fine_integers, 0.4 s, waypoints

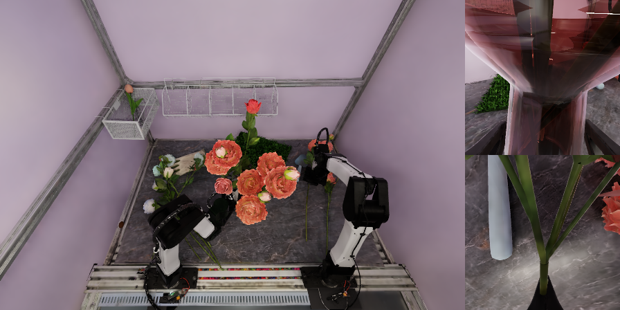R 399 -321 49, 19 4 -98, -37 -92 -11, 0. L 337 25 122, 86 -50 -5, -50 -86 -1, 80. Camera -121 60 878, 65 0 -76, 0 -100 -1
39942,-32053,4896,-29974,5896,-2742,23,33672,2472,12210,19809,-5452,18874,8000

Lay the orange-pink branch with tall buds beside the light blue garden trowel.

39005,-32455,3329,-30146,6174,-1826,2300,33672,2472,12210,19809,-5434,18874,3898
